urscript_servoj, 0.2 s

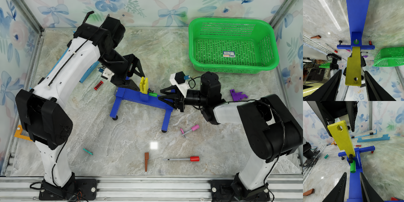R joints 20 109 41 46 -56 -5, 336 -34 111, 19 96 -21, 94 -25 -25, 31. L joints -22 119 114 -79 37 -98, 348 53 193, -16 -59 -79, 96 -28 1, 54. Camera -2 0 844, 39 1 -92, 0 -100 -1
servoj([0.3528, 1.9070, 0.7152, 0.8072, -0.9819, -0.0815]) # right
rq_move(169) # right
servoj([-0.3911, 2.0710, 1.9832, -1.3827, 0.6478, -1.7091]) # left
rq_move(108) # left

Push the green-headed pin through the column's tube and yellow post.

servoj([0.3578, 1.9093, 0.7188, 0.7935, -0.9762, -0.0759]) # right
rq_move(170) # right
rq_move(111) # left
